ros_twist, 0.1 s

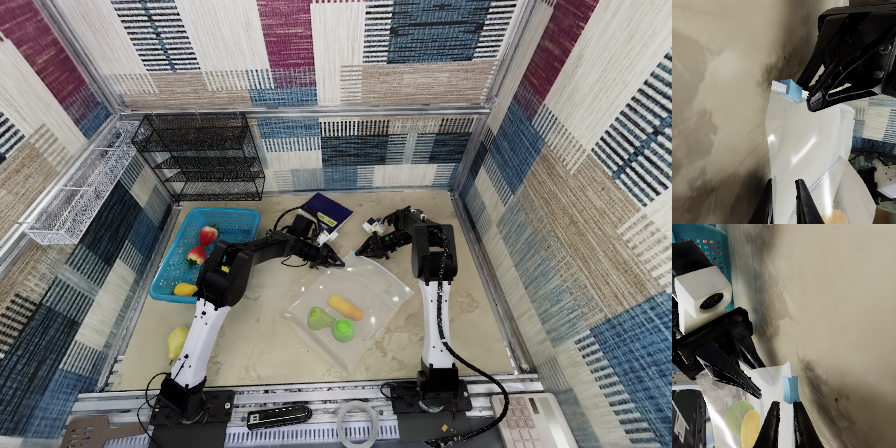R 432 -160 23, -9 89 -44, 7 -43 -90, 11. L 392 -89 20, -22 -87 -44, -22 -40 89, 14. Camera -110 -75 883, 62 -1 -79, -4 -100 -2

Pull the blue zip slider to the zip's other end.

right_twist: {linear: {x: 0.019, y: 0.023, z: -0.008}, angular: {x: 0.01, y: -0.04, z: 0.02}}
right_gripper: {position: 0.009}
left_twist: {linear: {x: 0.000, y: 0.000, z: 0.000}, angular: {x: 0.00, y: 0.00, z: 0.00}}
left_gripper: {position: 0.010}
